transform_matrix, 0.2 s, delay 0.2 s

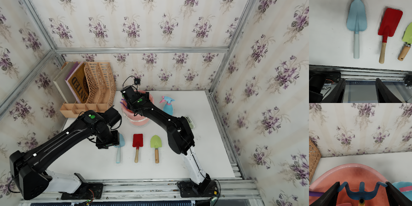R 500 10 235, 90 -14 -42, -13 -99 5, 76. L 179 146 178, 1 -9 -100, 17 -98 9, 52. Camera -128 -61 875, 65 -2 -76, -2 -100 1
right matrix: 0.426 -0.132 0.895 0.500 -0.011 -0.990 -0.141 0.010 0.905 0.050 -0.423 0.235; gripper: 0.076
left matrix: 0.985 0.171 0.005 0.179 0.171 -0.981 -0.091 0.146 -0.011 0.091 -0.996 0.178; gripper: 0.052

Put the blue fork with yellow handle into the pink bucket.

right matrix: 0.384 -0.224 0.896 0.515 -0.081 -0.975 -0.209 0.012 0.920 0.008 -0.392 0.218; gripper: 0.035
left matrix: 0.985 0.171 0.007 0.179 0.171 -0.981 -0.092 0.146 -0.009 0.092 -0.996 0.178
